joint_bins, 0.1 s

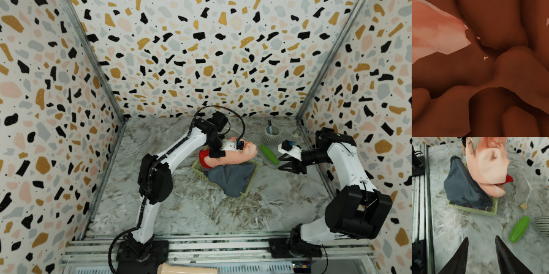R joints -18 87 76 -79 -45 -89, 280 -267 201, 21 67 -71, 95 -30 -1, 44. L joints -38 122 117 -64 14 59, 361 -33 160, 12 -42 -90, -97 13 -18, 35. Camera -125 62 875, 64 -2 -77, -2 -100 0

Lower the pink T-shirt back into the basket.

128 128 128 128 128 128 121 127 122 121 133 126 127 95
